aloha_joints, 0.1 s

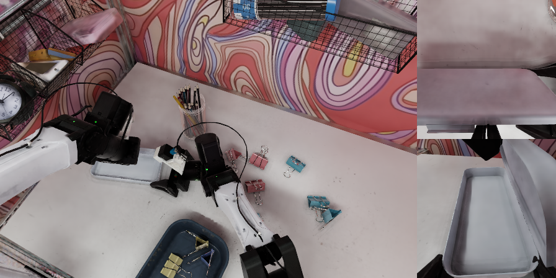R joints 44 168 138 -6 -54 -28, 379 253 15, -22 91 -35, 97 23 -2, 85. L joints 0 92 63 -39 -5 -15, 360 319 101, 36 9 -93, 29 -96 2, 0. Camera 135 -10 722, 48 21 -85, 40 -92 0
[0.000, 1.613, 1.095, -0.684, -0.093, -0.261, 0.00, 0.774, 2.935, 2.410, -0.102, -0.950, -0.496, 0.91]

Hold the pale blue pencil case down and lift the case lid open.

[0.024, 1.702, 1.204, -0.713, -0.100, -0.221, 0.00, 0.774, 2.935, 2.410, -0.102, -0.952, -0.496, 0.82]
